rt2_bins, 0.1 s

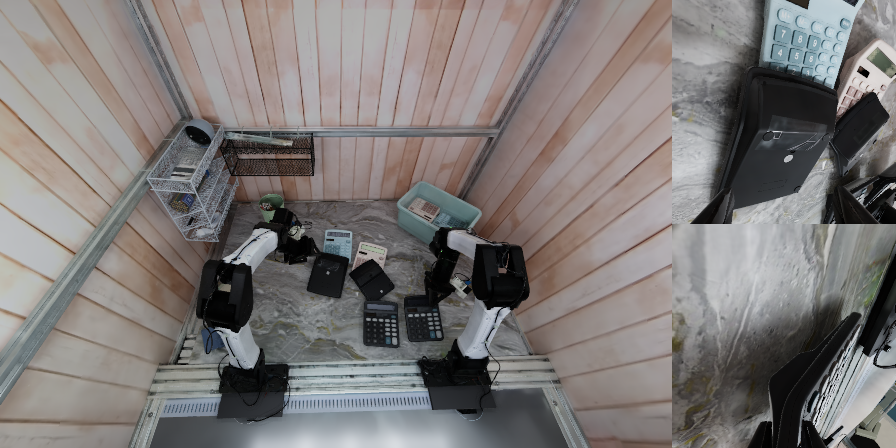R 205 -274 61, -55 24 -80, -83 -3 56, 16. L 366 142 114, 15 -56 -82, 2 -82 57, 59. Camera -120 66 893, 63 -2 -78, -3 -100 0

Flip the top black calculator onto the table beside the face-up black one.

0 128 128 129 128 128 128 141 131 124 128 105 116 123 86
